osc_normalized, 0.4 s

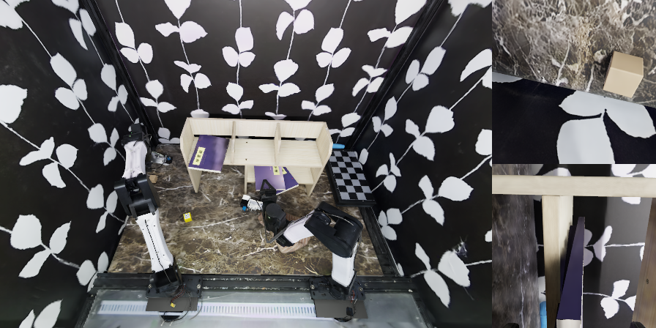R 368 -40 134, 99 12 -6, 6 1 100, 70. L 496 525 129, 27 31 -91, -96 -1 -29, 76. Camera -113 52 893, 63 -1 -78, 1 -100 2

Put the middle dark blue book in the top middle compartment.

[0.001, 0.002, 0.000, 0.000, 0.000, 0.000, -0.50, -0.038, -0.006, -0.055, -0.016, 0.058, 0.000, -0.65]
